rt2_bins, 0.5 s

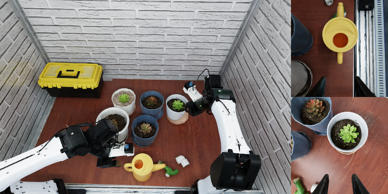R 356 -283 220, 40 25 -88, 50 -87 -2, 39. L 121 44 187, 0 -48 -88, -100 -1 0, 46. Camera -108 -61 896, 62 0 -79, 1 -100 1

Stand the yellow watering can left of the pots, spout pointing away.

0 128 128 128 128 128 128 148 127 119 93 127 128 126 130
